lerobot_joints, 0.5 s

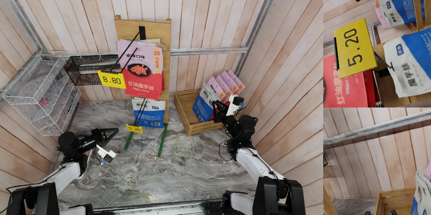R joints -10 70 34 43 -26 18, 394 -303 305, 96 27 10, 29 -92 -27, 19. L joints 6 77 29 54 70 107, 313 175 256, 43 -90 3, 35 14 -93, 2. Camera -94 -9 858, 66 -4 -75, -8 -100 -1
{"right_j1.pos": -10.3, "right_j2.pos": 70.0, "right_j3.pos": 33.6, "right_j4.pos": 43.3, "right_j5.pos": -26.4, "right_j6.pos": 18.1, "right_grip.pos": 20, "left_j1.pos": 5.5, "left_j2.pos": 76.9, "left_j3.pos": 28.5, "left_j4.pos": 53.6, "left_j5.pos": 69.6, "left_j6.pos": 106.5, "left_grip.pos": 2}

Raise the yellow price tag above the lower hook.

{"right_j1.pos": -14.4, "right_j2.pos": 85.4, "right_j3.pos": 26.7, "right_j4.pos": 61.4, "right_j5.pos": -22.3, "right_j6.pos": 17.8, "right_grip.pos": 21, "left_j1.pos": 5.5, "left_j2.pos": 76.9, "left_j3.pos": 28.6, "left_j4.pos": 52.3, "left_j5.pos": 69.6, "left_j6.pos": 106.8, "left_grip.pos": 2}
